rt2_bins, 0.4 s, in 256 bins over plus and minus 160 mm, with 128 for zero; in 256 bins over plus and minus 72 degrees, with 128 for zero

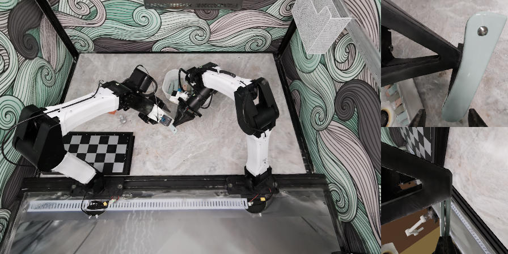R 211 -5 148, -54 66 -53, 11 -57 -82, 1. L 255 44 133, 10 -57 -82, -70 54 -47, 45. Camera -174 -45 847, 47 -2 -88, -1 -100 1

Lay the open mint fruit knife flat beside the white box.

0 128 128 128 128 128 128 255 129 129 128 128 128 128 131
